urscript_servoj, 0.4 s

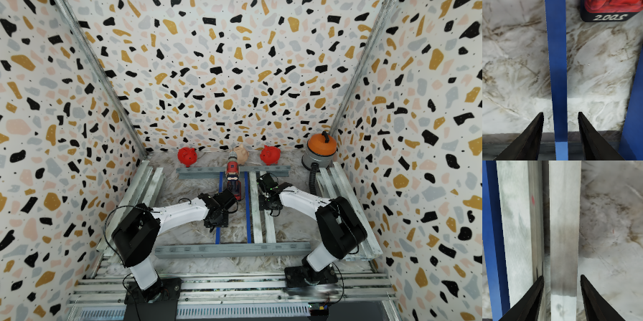R joints 26 89 52 -35 7 29, 298 -181 62, 34 3 -94, -5 -100 -5, 53. L joints -51 102 66 -44 -9 -46, 238 54 50, 22 -2 -98, -8 -100 1, 49. Camera -144 -22 891, 67 -5 -74, -9 -100 -1
servoj([0.4532, 1.5569, 0.9047, -0.6029, 0.1214, 0.5009]) # right
rq_move(111) # right
servoj([-0.8893, 1.7855, 1.1435, -0.7752, -0.1608, -0.7971]) # left
rq_move(122) # left

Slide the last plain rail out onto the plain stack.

servoj([0.4516, 1.6510, 0.8936, -0.5938, 0.1213, 0.4992]) # right
rq_move(112) # right
servoj([-0.8749, 1.8345, 1.1113, -0.6671, -0.1965, -0.7900]) # left
rq_move(120) # left
